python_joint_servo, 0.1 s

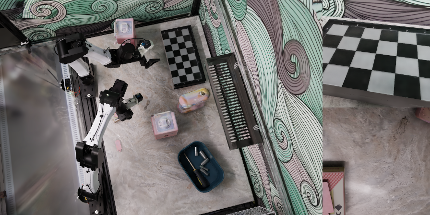R joints 65 125 117 -83 13 38, 212 61 138, 21 -11 -97, 43 -88 19, 45. L joints 10 87 23 43 -5 -3, 385 382 122, 91 24 -34, 26 -97 2, 93. Camera 343 -236 1417, 3 23 -97, 99 -13 0
right.servo_j([1.132, 2.185, 2.043, -1.442, 0.230, 0.672])
right.gripper.move(0.045)
left.servo_j([0.169, 1.511, 0.398, 0.754, -0.090, -0.050])
left.gripper.move(0.093)

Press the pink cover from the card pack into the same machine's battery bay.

right.servo_j([1.173, 2.194, 2.033, -1.389, 0.086, 0.672])
right.gripper.move(0.046)
